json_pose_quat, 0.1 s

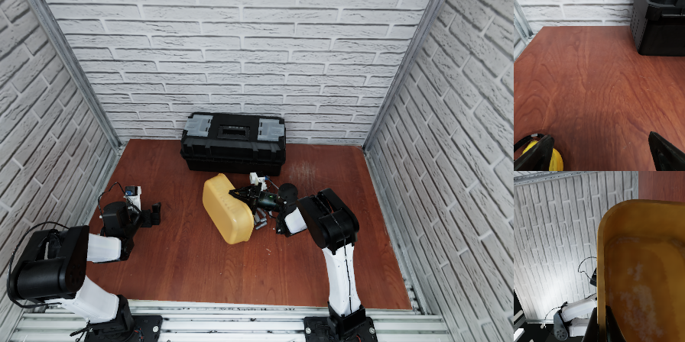R 373 14 160, 18 98 9, -9 11 -99, 5. L 378 333 68, 88 -1 -47, -1 -100 1, 93. Camera -119 -54 885, 63 -1 -78, 0 -100 2
{"right": {"position": [0.373, 0.014, 0.160], "rotation": [0.738, -0.667, 0.098, -0.030], "gripper": 0.005}, "left": {"position": [0.378, 0.333, 0.068], "rotation": [0.005, 0.857, -0.001, 0.516], "gripper": 0.093}}

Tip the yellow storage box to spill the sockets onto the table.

{"right": {"position": [0.347, 0.042, 0.169], "rotation": [0.680, -0.727, 0.054, -0.074], "gripper": 0.000}, "left": {"position": [0.378, 0.334, 0.068]}}
